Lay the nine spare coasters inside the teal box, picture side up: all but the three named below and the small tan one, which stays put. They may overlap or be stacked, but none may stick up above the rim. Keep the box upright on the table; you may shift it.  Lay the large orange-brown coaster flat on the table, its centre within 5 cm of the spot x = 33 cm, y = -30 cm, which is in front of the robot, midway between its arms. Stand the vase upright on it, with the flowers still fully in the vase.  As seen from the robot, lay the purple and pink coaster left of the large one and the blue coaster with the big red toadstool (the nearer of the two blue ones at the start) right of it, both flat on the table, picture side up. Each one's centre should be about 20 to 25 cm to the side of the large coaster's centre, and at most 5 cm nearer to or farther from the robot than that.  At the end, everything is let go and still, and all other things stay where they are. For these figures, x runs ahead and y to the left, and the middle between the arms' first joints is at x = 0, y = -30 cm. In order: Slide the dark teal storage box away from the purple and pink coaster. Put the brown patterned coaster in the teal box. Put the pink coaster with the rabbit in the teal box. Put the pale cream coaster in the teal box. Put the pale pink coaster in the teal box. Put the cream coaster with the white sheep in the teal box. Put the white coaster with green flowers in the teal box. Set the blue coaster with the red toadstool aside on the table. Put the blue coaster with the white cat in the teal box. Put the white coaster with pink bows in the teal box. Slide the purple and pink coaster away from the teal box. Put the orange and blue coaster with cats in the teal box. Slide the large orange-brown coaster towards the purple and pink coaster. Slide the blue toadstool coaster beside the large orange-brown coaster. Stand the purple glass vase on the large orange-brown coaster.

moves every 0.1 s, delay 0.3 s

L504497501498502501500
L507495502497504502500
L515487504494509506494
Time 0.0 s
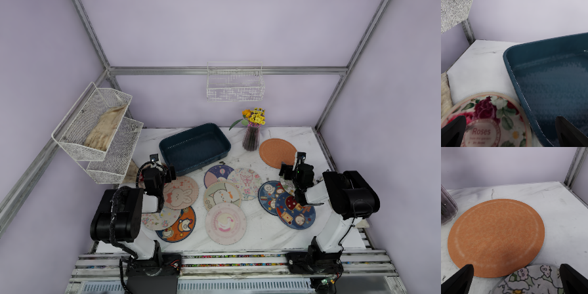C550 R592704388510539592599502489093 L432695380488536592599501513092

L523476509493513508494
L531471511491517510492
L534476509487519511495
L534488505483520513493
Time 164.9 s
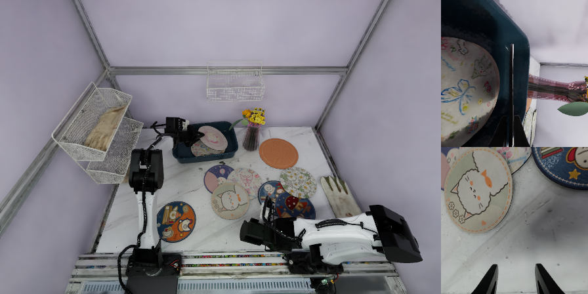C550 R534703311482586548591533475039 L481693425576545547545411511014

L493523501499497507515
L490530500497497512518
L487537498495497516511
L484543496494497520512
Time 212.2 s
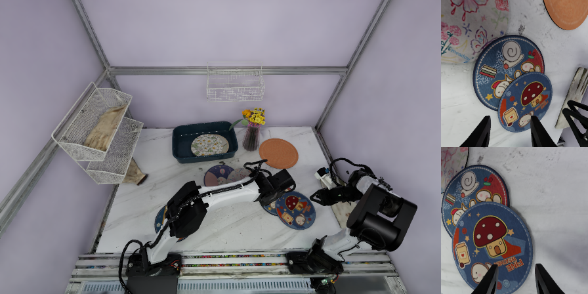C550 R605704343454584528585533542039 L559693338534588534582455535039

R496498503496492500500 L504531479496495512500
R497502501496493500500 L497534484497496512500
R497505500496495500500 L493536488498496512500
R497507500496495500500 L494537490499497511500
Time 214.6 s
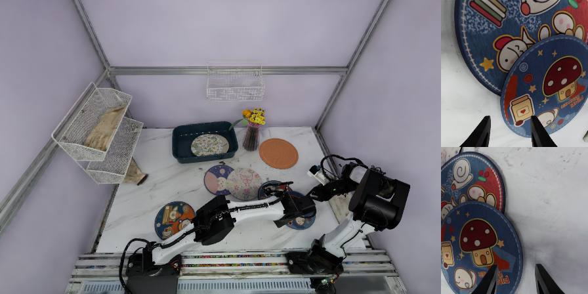C550 R605711348451585516577535553039 L568711325521593529585468543039

L503495501
L502497500
hold
hold
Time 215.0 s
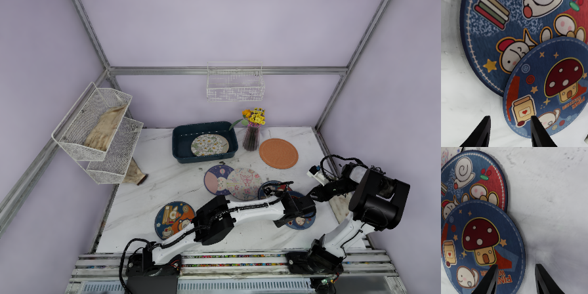C550 R605711347450585516577535553039 L568710325521593529585468543039

hold
R501504499 L502505498
R502508496 L503509496
R503514494 L505515494
R503518493 L507518493
R505517496 L506518495
R505514499 L504516498
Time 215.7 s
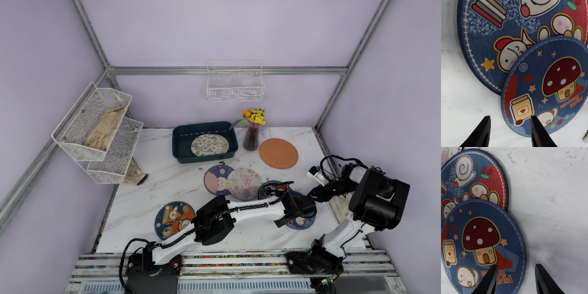C550 R604712346450585515576536553039 L569711324521593529585468543039

R504511502502500498500 L502514500
R504511503 L500515501
R503510502 L499516500
R503511502 L499515500
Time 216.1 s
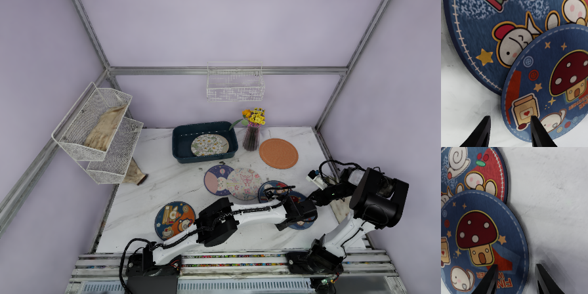C550 R604716344449585514576537553039 L570714323521593529585468542039

R501511501 L501512502
R499511499 L503509503
R496510497 L507508505
R492510494 L509507507
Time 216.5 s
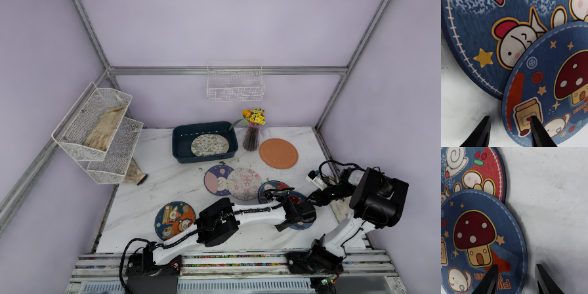C550 R604716344449585514576537553039 L571717323522593529584467542039

R490509493 L508506507
R487508491 L505505506
R487507490 L504504505
R485506489496501501500 L506503506
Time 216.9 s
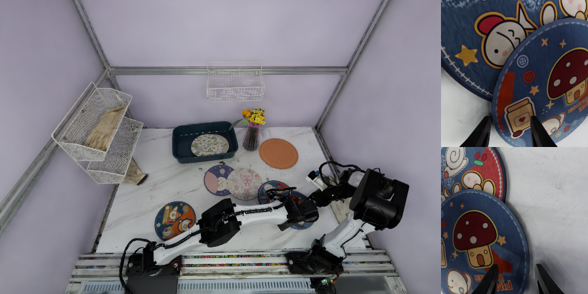C550 R604716344451585518577533554039 L575716324523593530584465542039

R485505488496501502500 L507503506
R485505487495501503500 L508502506
R485505486494501504500 L508500506501501497500
R485505486493501504500 L508498506501501497500
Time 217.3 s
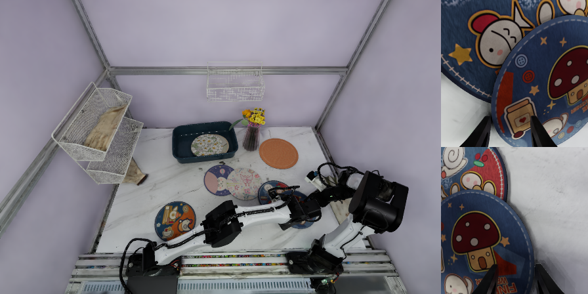C550 R603717345453586520578530555039 L575717324519594529585469543039

R486505486493501504500 L508495506501501496500
R486505486493501504500 L508492506501501496500
R486505485493501505500 L508488506503501492500
R486504485492501506500 L507485505505501488500
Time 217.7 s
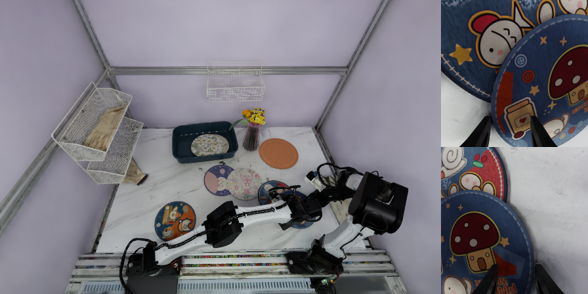C550 R603717345454586521578528556039 L574717324518594529586471543039

R486504485491501507506 L507482505509501481500
R486503485491501509506 L507479505512501476500
R488502486490500509507 L510477507514501473495
R490502488490500509500 L514475508515501471495
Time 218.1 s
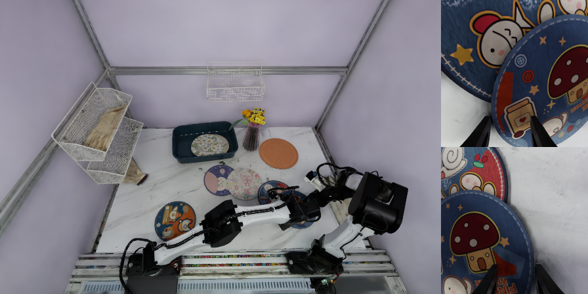C550 R602717345453586520578529555041 L574716324524592530583465542039

R493503489491500507500 L518475509515501471494
R493503489493500506500 L521474510514501471500
R493504489494500505500 L525475512514501471493
R494504489494500505500 L529475514513501471495
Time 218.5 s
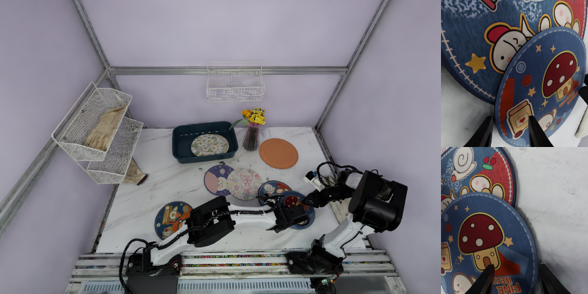C550 R601716344448584516576536554048 L571716324540583540575446537033

R494503489494500505500 L532471514512501471490
R493502488493500505500 L531467514511502471492
R499498492493500505500 L526461514510501475486
R506493496494500504500 L520457513510501478489
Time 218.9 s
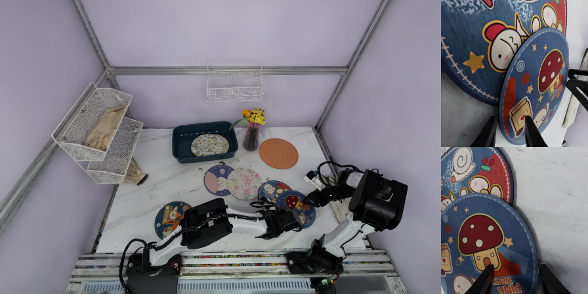C550 R601716344448584517576536554048 L572716324551573546567433532025

R509483499494500504500 L519453512509501480482
R506475497495500504500 L511461508507502486486
R504471497496499503500 L502474505505502493492
R507475503 L493498501502503502500
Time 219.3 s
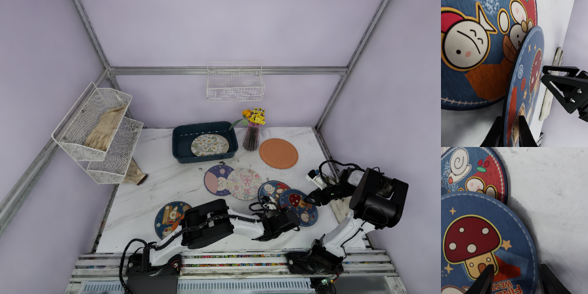C550 R604715346448584516576537553048 L580707327566554552548416526009

R511474508504500496491 L494492501502502502500
R514472511507500492491 L495486501502502502500
R513476511507501492494 L494483501
R512479510507501493500 L495480501
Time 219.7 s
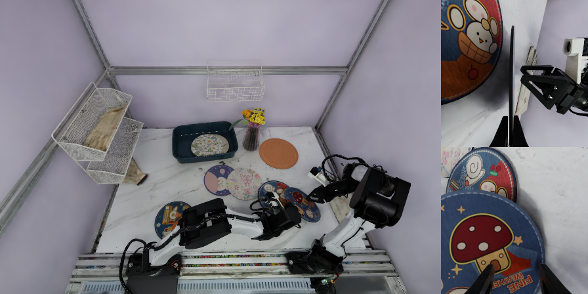C550 R604709345444582510574544551045 L582701328570547554542412523002

R510486508505501495500 L495480501
R509490507504501496500 L497481502
R509490508504501496500 L498482502
R509490508505501496500 L498482502
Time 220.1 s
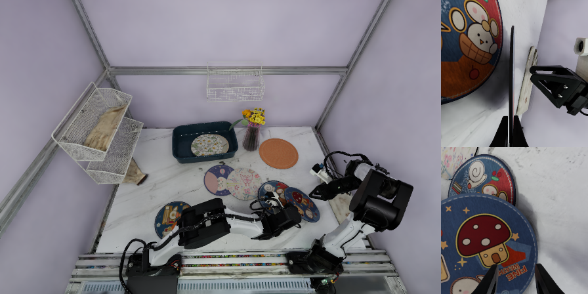C550 R605705346447584512575539553039 L581700328569548554543413523002

R508491507504501497500 L498483502
R505494505503501498500 L498483502
R504497503 L499484502
L501485502501501497499
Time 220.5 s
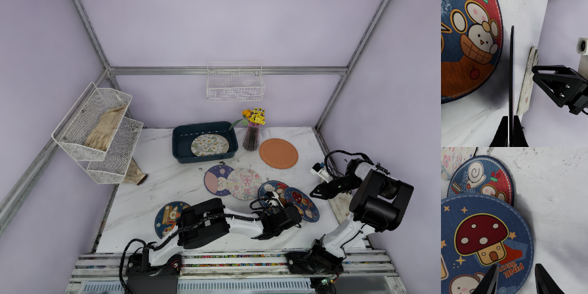C550 R606704347449585513576537554039 L581700328569549553544413523002

L502487502501501496499
L503490501500501496499
L503493500500500496499
L503496500500500497499
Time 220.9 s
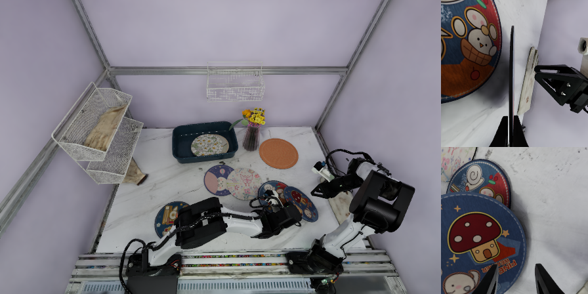C550 R607703347450585515577535554039 L580698328568550553546414521002

L502497500
hold
hold
hold
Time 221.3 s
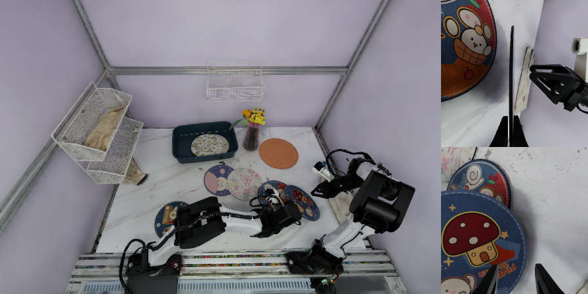C550 R607703347450585515577535554039 L581696328570548553545413521002

hold
L499502499
L499502500
hold
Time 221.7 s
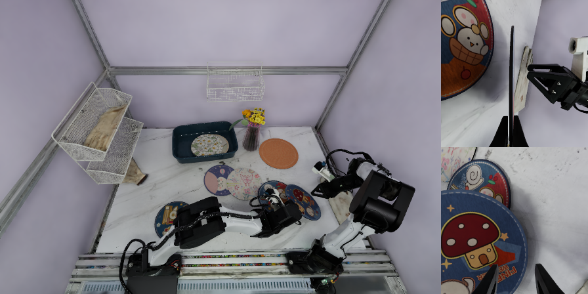C550 R607703347450585515577535554039 L581695328570547553544412521002

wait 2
L492500497500502500499
L484500495500504500499
L472499492500508500499
L466494491501511498499
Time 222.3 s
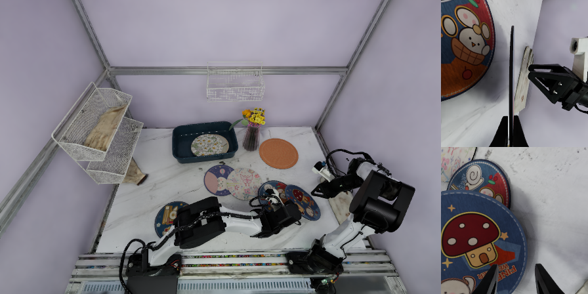C550 R607703347450585515577535554039 L580696328570548553544413521002

L465491490502513497499
L467489488502514497499
L469489486502516497499
L467491485502517497499
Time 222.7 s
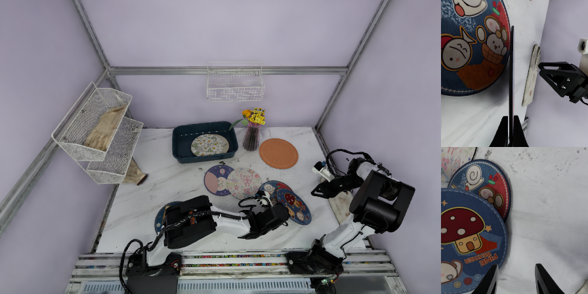C550 R607703347450585515577535554039 L567698325573551547547414520002

L479494489502513498499
L479495488503513498499
L476496486503514498499
L465498484502516499499
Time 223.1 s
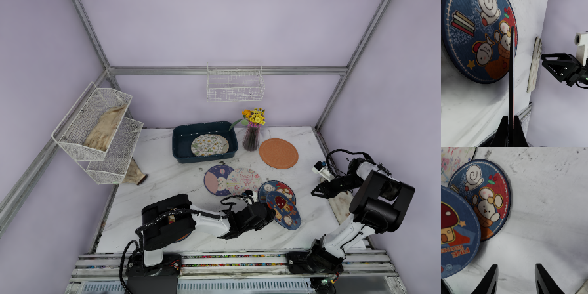C550 R607703348450585515577535554039 L555696322578550538548413515002

L476496489502512499499
L478494488502513498499
L475497485502515499499
L463502483502516500499
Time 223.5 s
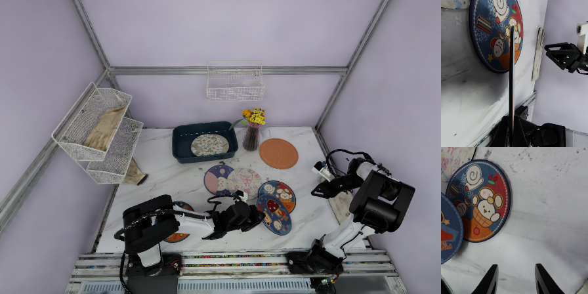C550 R607703348450585515577535554039 L543695319582549529548413510002

L475501487502513500499
L479507485502513500499
L479514484501514501499
L481522487500511502514
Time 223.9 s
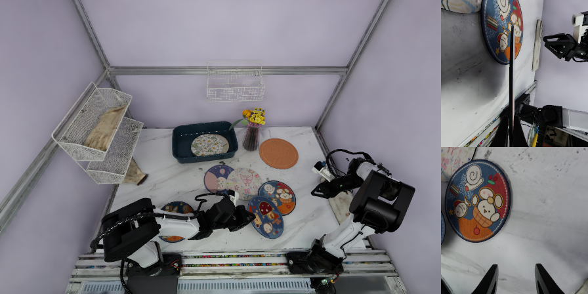C550 R607703348450585515577535554039 L533693317586546521547412504002

L491521491501509501500
L501514494502507500509
L502515496502505502500
L499515497501503505514
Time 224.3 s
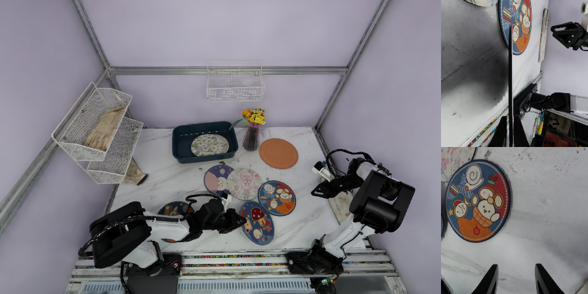C550 R607703348450585515577535554039 L526698313587548514548412501014

L497516498501503507515
L493523498501503512518
L489531498501502517510
L486536498501501521511
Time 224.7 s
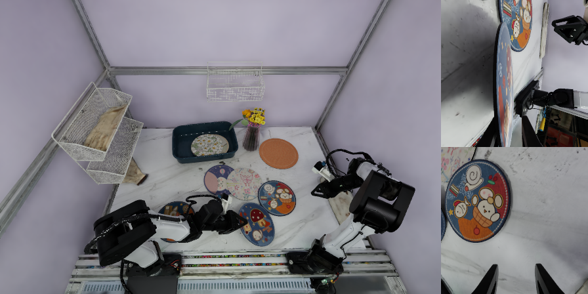C550 R607703348450585515577535554039 L526699313587548512548412499028

L485537499501501524507
L484533500501501524505
L482531499501502524500
L481522497501502524500
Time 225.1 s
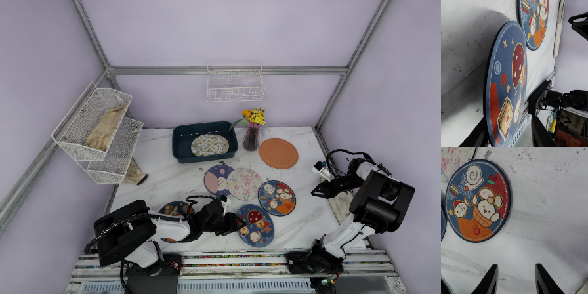C550 R607703348450585515577535554039 L523706313579559513560420498044

L480514497500502523500
L483500493500502516496
L484490489500502510500
L486494486500502506494
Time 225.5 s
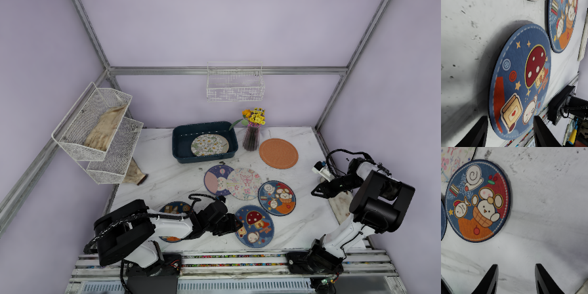C550 R607703348450585515577535554039 L519711313569571513572431498045

L490500487499502504500
L491507488498501504500
L491512490497501505500
L492512492497501505500
